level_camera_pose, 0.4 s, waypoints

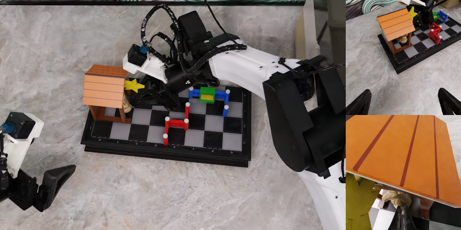R -86 668 421, -85 49 -20, -10 22 97, 3. L -220 584 255, 48 56 68, 82 1 -58, 92. Camera 731, -1 87 50, 100 1 0
R479667355415549480490522597003 L445646314548556568582501442092

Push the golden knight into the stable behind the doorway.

R479667355415548480489522597003
